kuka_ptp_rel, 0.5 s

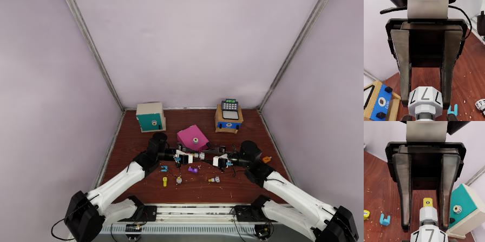R joints 37 53 35 11 -45 -42, 186 -32 270, 18 98 -10, 81 -9 58, 29. L joints -37 64 45 2 50 50, 189 5 270, 4 -98 -19, -82 8 -57, 30. Camera -112 59 873, 64 1 -77, 0 -100 -2

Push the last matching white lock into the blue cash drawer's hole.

R: PTP_REL {A1 -5.51, A2 2.64, A3 -6.59, A4 10.34, A5 16.03, A6 11.16}
R: GRIP(0.0)
L: PTP_REL {A1 9.61, A2 -6.50, A3 0.21, A4 -11.77, A5 10.45, A6 6.44}
L: GRIP(31.1)
